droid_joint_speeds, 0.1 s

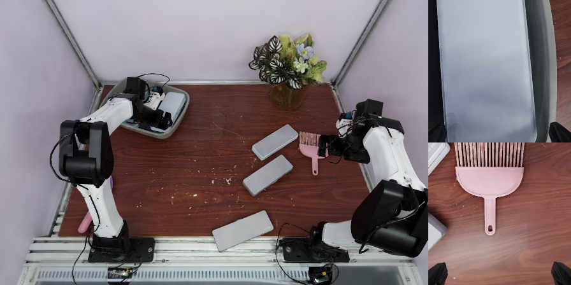R joints -18 81 64 -59 -2 -8, 278 -392 142, 25 -5 -97, -19 -98 0, 94. L joints -4 114 84 -35 14 14, 467 231 82, 39 -27 -88, -38 -92 12, 94. Camera -111 10 846, 53 0 -85, 0 -100 0

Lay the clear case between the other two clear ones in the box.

[0.00, 0.00, 0.00, 0.00, 0.00, 0.00, 0.00, -0.32, -0.19, -0.23, 0.04, -0.09, -0.08, 0.07]
